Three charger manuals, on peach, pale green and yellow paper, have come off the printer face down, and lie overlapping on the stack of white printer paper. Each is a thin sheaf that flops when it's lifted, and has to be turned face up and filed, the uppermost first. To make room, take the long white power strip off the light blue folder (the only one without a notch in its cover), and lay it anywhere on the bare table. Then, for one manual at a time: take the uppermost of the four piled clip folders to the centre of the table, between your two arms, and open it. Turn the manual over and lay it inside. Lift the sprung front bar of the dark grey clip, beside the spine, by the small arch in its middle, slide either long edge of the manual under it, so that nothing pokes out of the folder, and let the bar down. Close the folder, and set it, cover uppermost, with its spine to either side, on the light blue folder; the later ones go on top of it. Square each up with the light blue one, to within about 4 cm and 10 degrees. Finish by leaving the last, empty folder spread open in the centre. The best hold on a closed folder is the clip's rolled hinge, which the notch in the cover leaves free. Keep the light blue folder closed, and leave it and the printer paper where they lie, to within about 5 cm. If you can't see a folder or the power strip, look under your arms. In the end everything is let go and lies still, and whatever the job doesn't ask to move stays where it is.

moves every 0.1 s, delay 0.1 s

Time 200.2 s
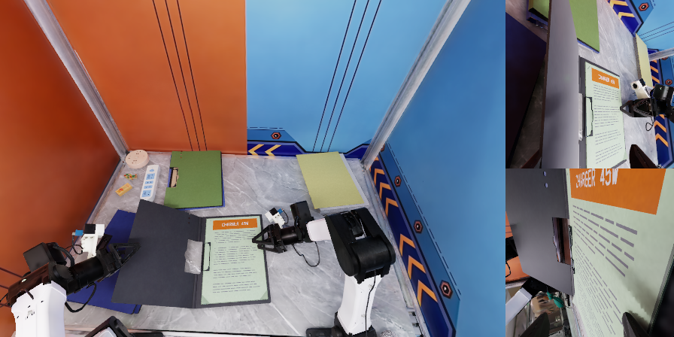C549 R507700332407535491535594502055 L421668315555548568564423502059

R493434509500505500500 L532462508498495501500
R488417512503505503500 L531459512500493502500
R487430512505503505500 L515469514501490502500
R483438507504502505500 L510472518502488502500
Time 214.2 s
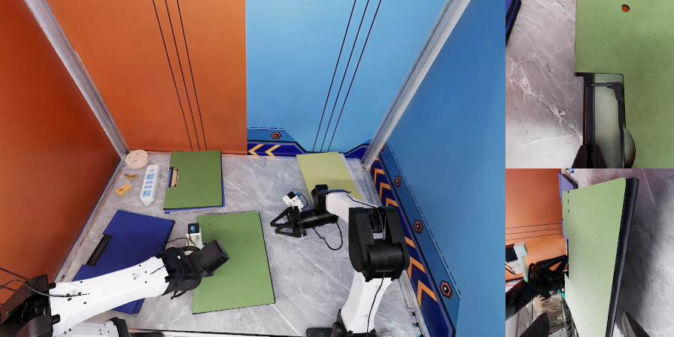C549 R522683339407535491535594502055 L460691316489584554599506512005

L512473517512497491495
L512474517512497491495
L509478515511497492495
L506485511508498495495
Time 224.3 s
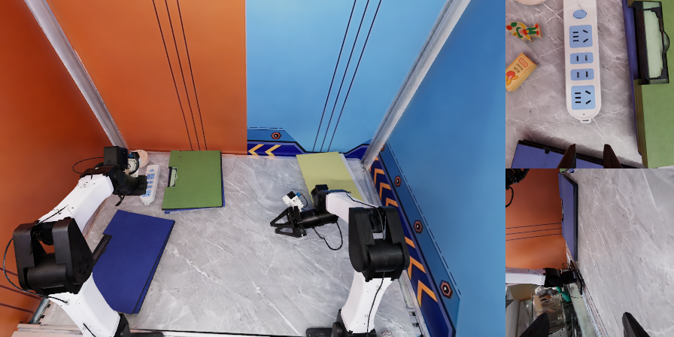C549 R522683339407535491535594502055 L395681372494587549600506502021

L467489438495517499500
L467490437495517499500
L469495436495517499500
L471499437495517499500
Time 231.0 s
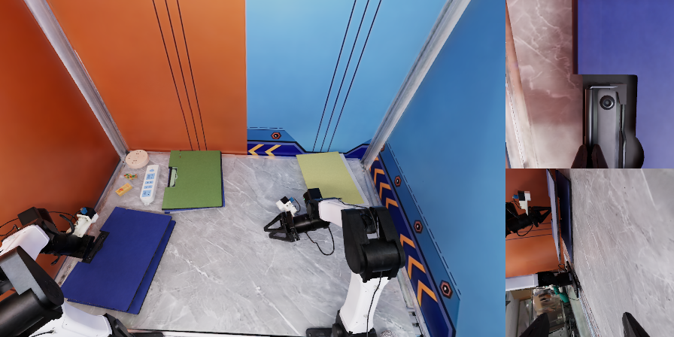C549 R515691337407535489536593501055 L366694330503593536598504481006

R497504508502503500500 L503455502502500497495
R499502504 L506462501502500497495
R499503501 L508465502502500497495
L516469506503499498495
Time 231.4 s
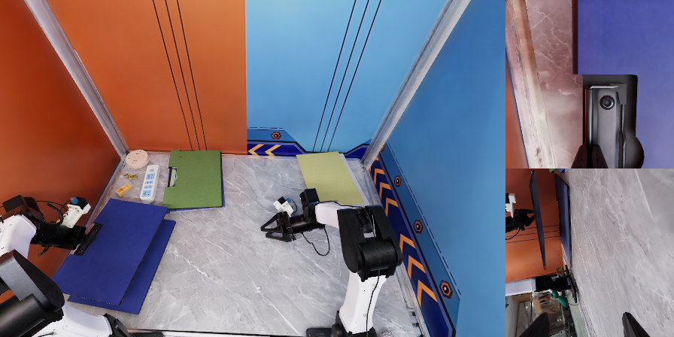C549 R515692339407535491535594501055 L367685330507594534598499481006

L522474509504498499495
L534481507504496500495
L542486504504494500495
L541490501504493500495
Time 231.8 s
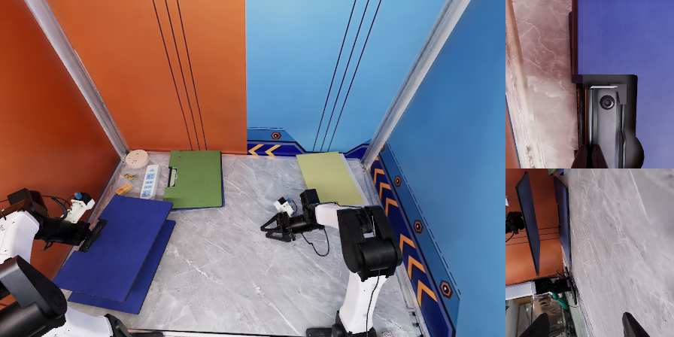C549 R515692339407535492535594500055 L377681331509593534598497481006

R500498499 L537490502504490501495
R500497499 L533490506504488502495
R500497499 L534491509505487503495
R499497500 L523490509505488503495
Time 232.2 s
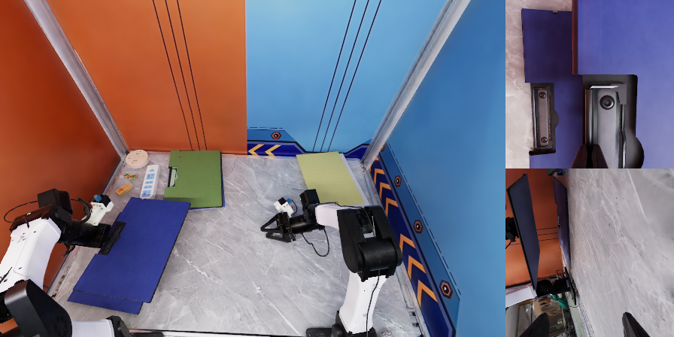C549 R515692339407536492536593500055 L393681329510594533599495485006

L522491509506487503495
L524491510506487503495
L531492510507487503495
L525490511507489503495
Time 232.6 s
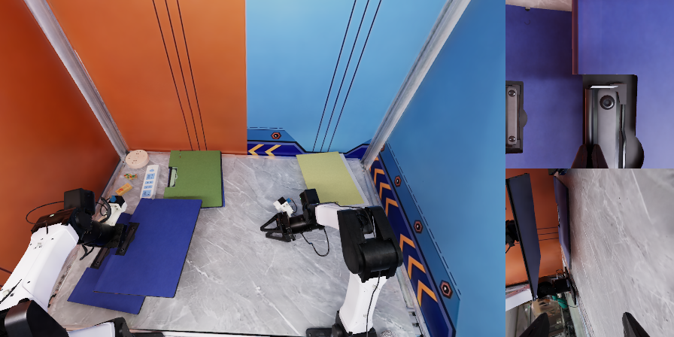C549 R515692339407536492536593501055 L404682328507594532599495491006

L523491512508488503495
L524493513508487503495
L531495512508487503495
L523493512509489502495
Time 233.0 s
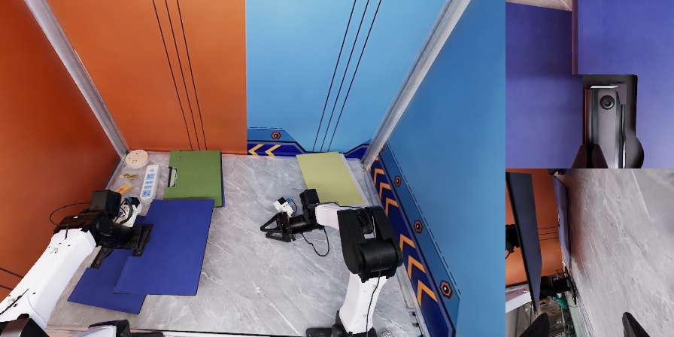C549 R515692339407536492536593501055 L416684327505595531600497495006

L522493513510489502495
L524495513510489502495
L533497513510490502495
L525495514510492501495
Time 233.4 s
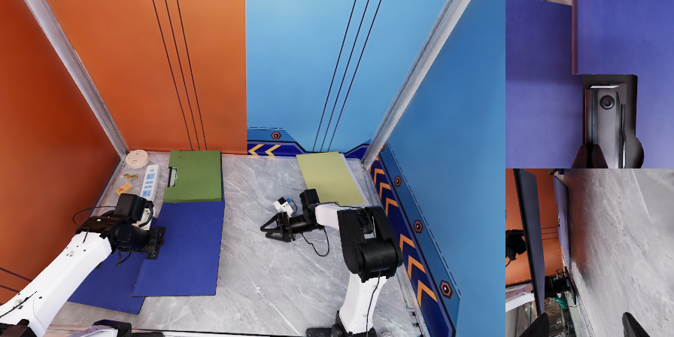C549 R515692339407536492536593501055 L427686325502595531600498499006

L523498515510491501495
L525502514510491501495
L533506513510492501495
L527502513510493500495
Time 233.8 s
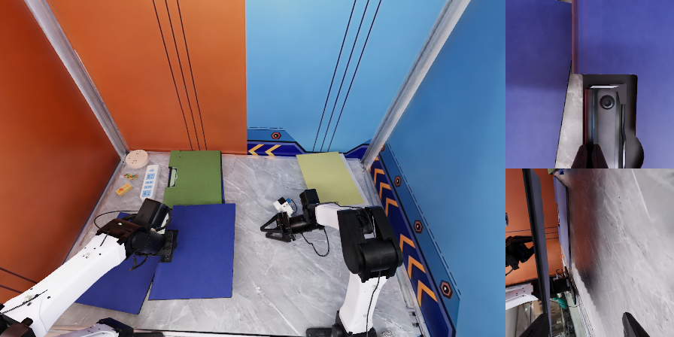C549 R515692339407536492536593501055 L437689323500595532600500500006

L526502516510492500495
L529503516511492500495
L533506516511493500495
L533512514510494499495
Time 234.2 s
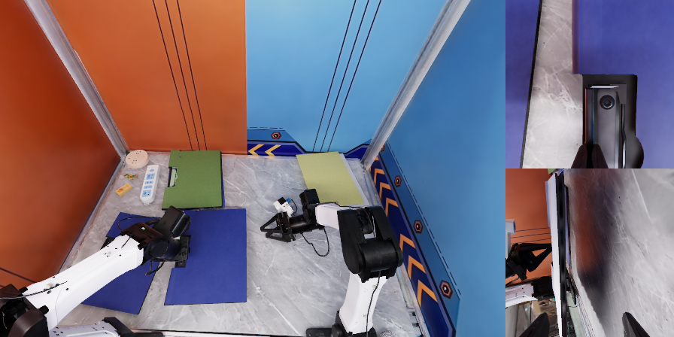C549 R515692339407536492536593501055 L446694322498595531600502501006

L526513516511493498495
L518510518511493498495
L512508519511494498495
L508506521512495497495
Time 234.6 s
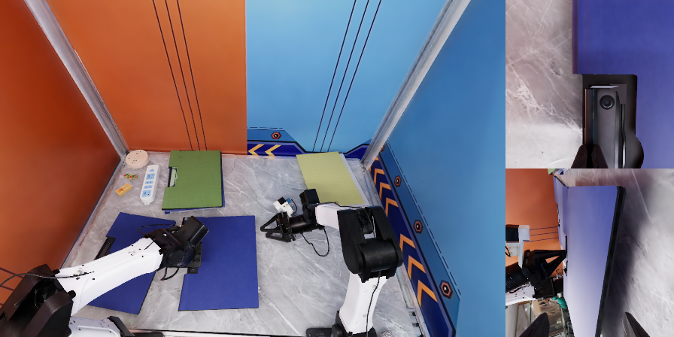C549 R515692339407536492536593501055 L452702320497595531600502503006

L506506520511496497495
L505505519511497498495
L506500520510497498495
L506499519510497499495
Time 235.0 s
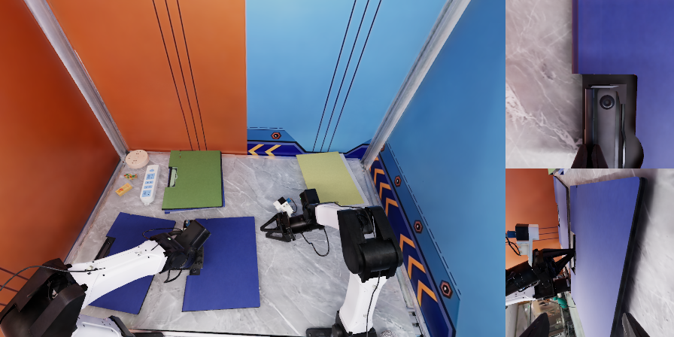C549 R515692339407536492536593501055 L452706321497594533600502505006

L505500516508498501495
L504500514507498501495
L503501513506498502495
L503502511505498503495
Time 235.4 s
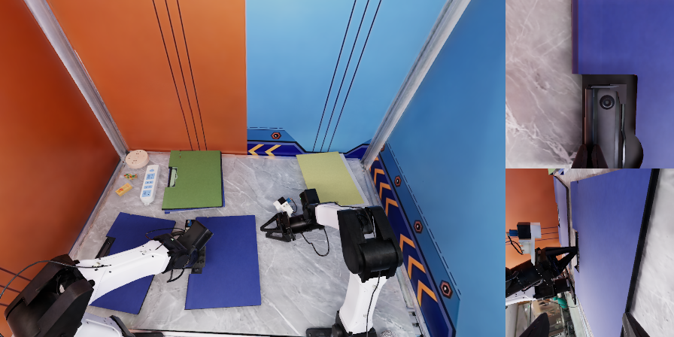C549 R515692339407536492536593501055 L453707323496594535600502505006

L502502510504498503495
L500500509504499503495
L499498507503499503495
L498499507503499503495
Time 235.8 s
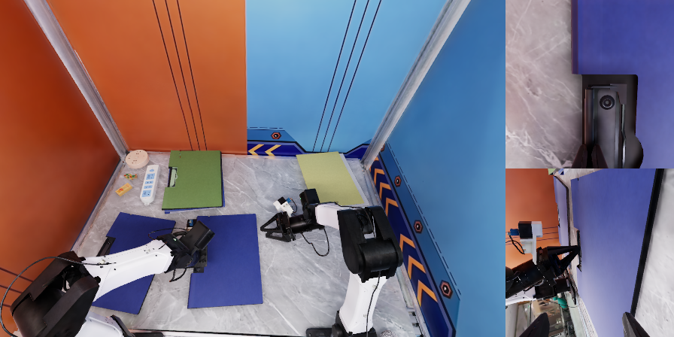C549 R515692339407536492536593501055 L454708324496593536600502506006

L498499507503499503495
L498499507503499503495
L498499506503499503495
L497499505503499503495
L497499504503499502495
L496499504502499502495
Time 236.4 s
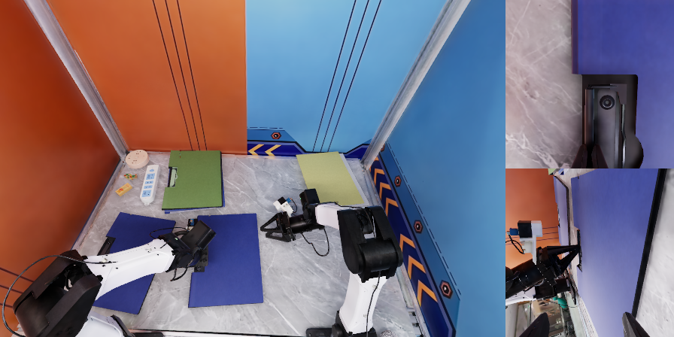C549 R515692339407536492536593501055 L454708324495593536600503506006

L496499504502499502495
R498510497 L498499502502499502495
R496520495 L500499500502499502495
R494530492 L500499501502499502495
R493539489
R489535491496500500500
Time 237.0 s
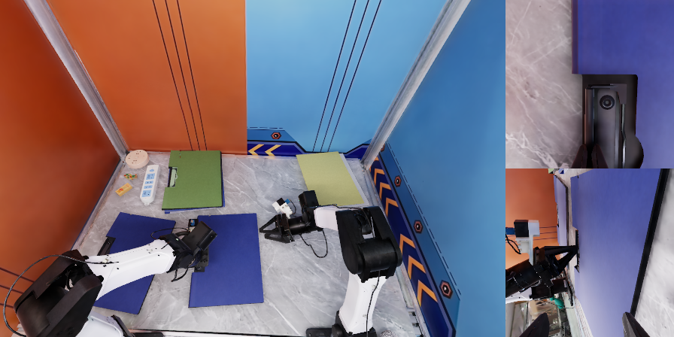C549 R513696338407535493535594504055 L455708324494593537600504506006

R487526494496501499500
R486516497497501499500
R487511498
R489511497497502499500
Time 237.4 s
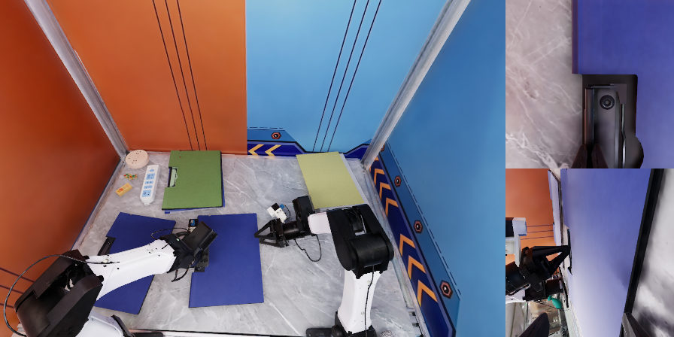C549 R508699337407535492534594504055 L454708324494593537600504506006

R489512495496502499500
R490507494496501498500
R492503493496500498500 L502499500
R493499491496500498500 L504499500
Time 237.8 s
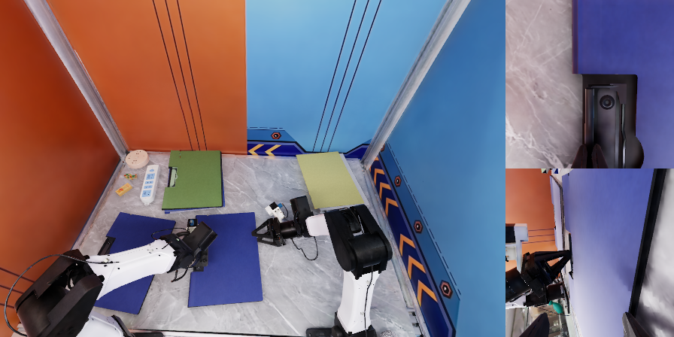C549 R507699338406535494535594503055 L453708324491592538599507508006

R494495491497499499500 L504499500
R494491491497499500500 L505499500
R495489491497499500500 L505499500
R498489494497500500500 L504499500
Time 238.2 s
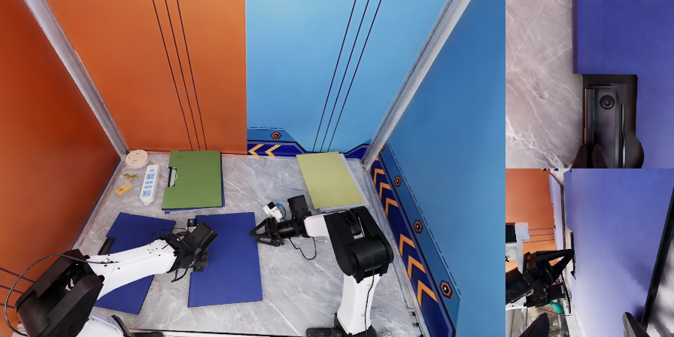C549 R505696337407536493535593503055 L453708325491592538599507508006

R499489495497500500500 L504499499
R499494496497500500500 L504499500
R497495497497500500500 L504499499
R494496497 L504499499
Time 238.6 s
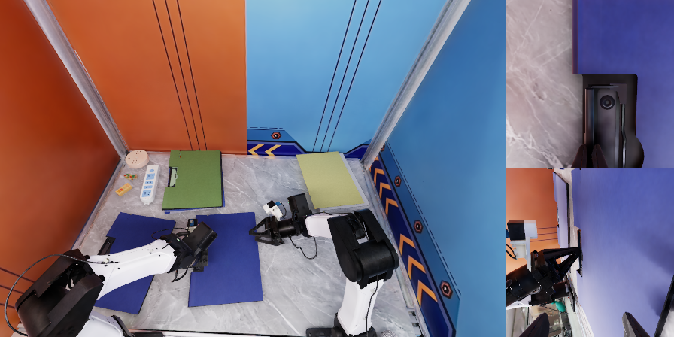C549 R505694336407536493536593502055 L453708325491592538600506507006

R492494498 L503499500
R491493499 L502499500
R491493501
R493495502
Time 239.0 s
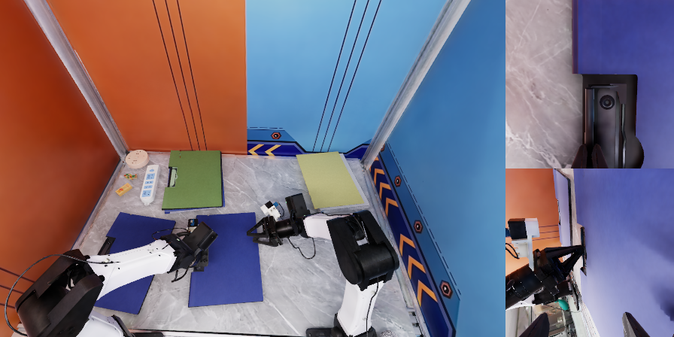C549 R502692335407535491535594500055 L454708324492592538600506507006

R496497503
R498498503
R499499503
R499499503
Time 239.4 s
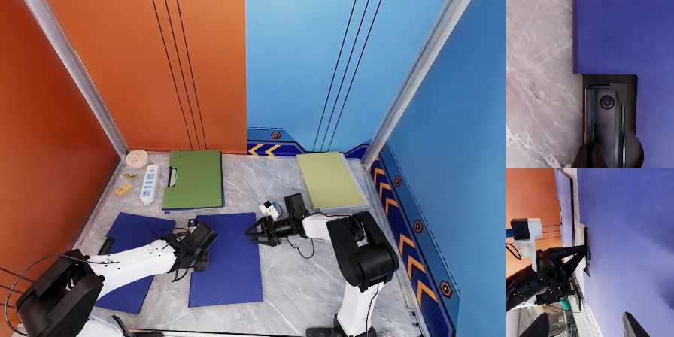C549 R502692335407535491535594500055 L454708324492592538600506507006

R499499503
R499499502
hold
hold
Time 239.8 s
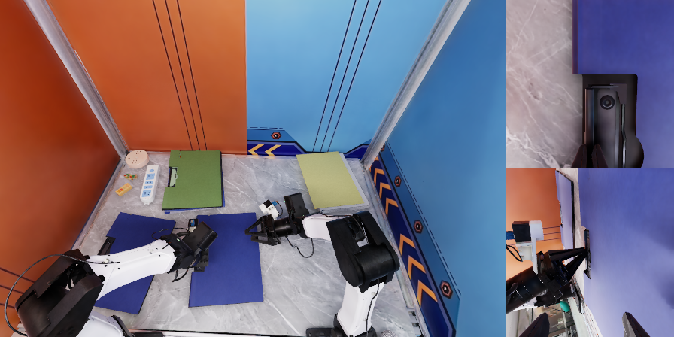C549 R501691335407535492535594501055 L454708324493592538600505507006

hold
hold
hold
hold
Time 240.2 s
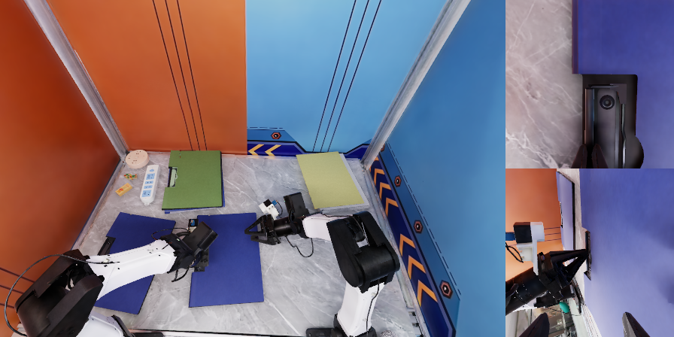C549 R501691336407535492535594501055 L455708324493592538600504506006

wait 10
R513500501
R523499502
R524498502
R524493505
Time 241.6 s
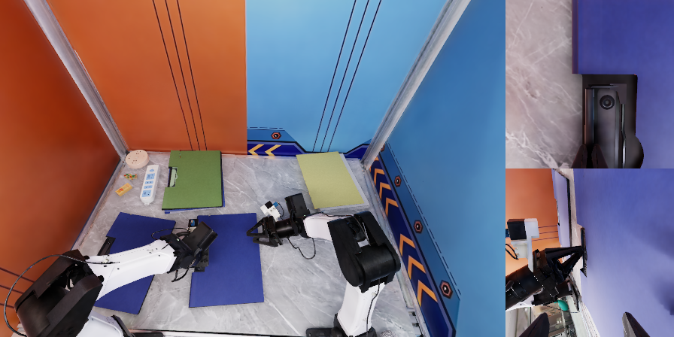C549 R506693335408537492538593499055 L454708324493592538600505506006

R520490504501499502500
R518489503501498503500
R516490502501498503500
R514491502501498503500
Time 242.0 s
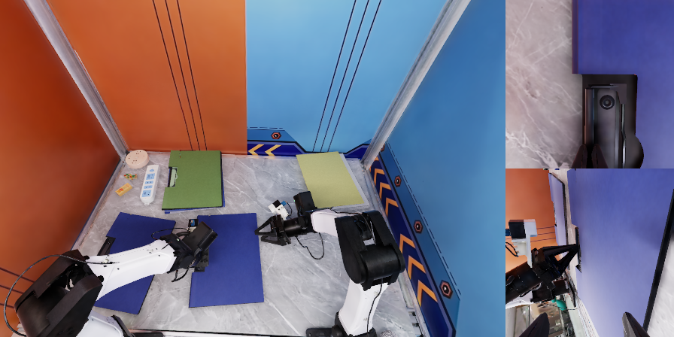C549 R511692336408538492538592500055 L454708324493592538600504506006

R509493501500499504500
R507497501499499504500
R505500501499499504500
R505503502499500503500
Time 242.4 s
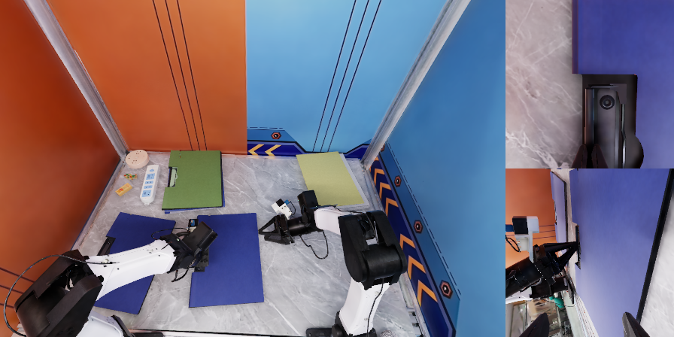C549 R513691335408538492538592503055 L455708324493592538600504506006

R505505503498500503500
R504505503498500503500
R503505503497500503500
R503504503497500503500
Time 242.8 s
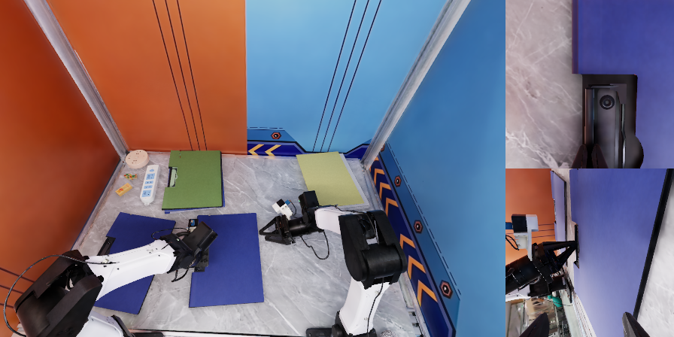C549 R514692336408538492538592505055 L455708324493592538600504506006

R502503503497501503500
R502502503497501503500
R502502503497501503500
R502502502496501503500
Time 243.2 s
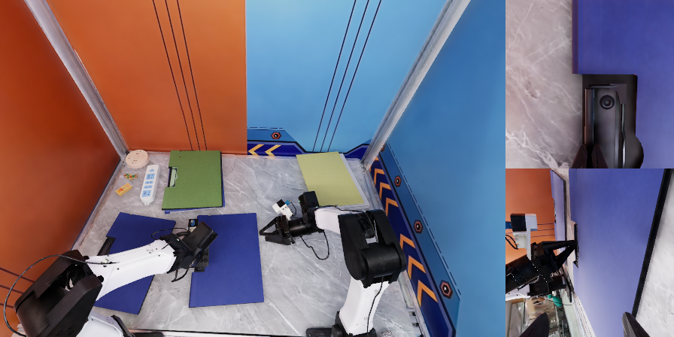C549 R514693336408537492537593503055 L455708324493592538600504506006

R501500502498500502500
R500498502
R500497502
hold
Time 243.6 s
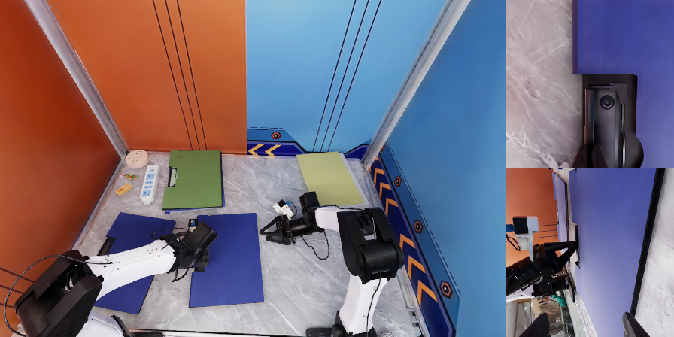C549 R514693337407535492535594502055 L455708324493592538600504506006

hold
hold
hold
hold
